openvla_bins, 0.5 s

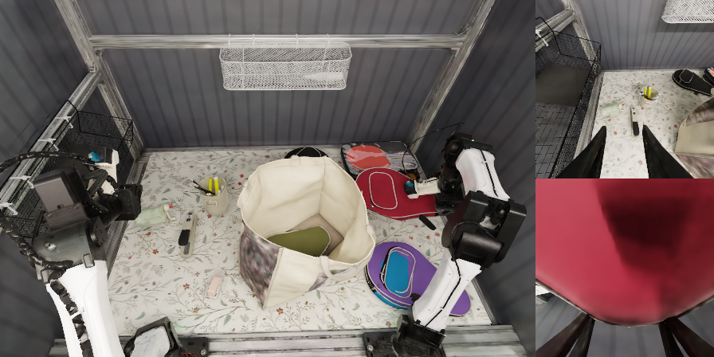R 543 74 897, 23 60 77, 18 -80 57, 77. L -314 25 640, -2 -32 95, 100 -2 1, 45. Camera 865, 0 -64 -77

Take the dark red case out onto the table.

131 134 137 123 131 127 99 128 128 128 128 128 128 123
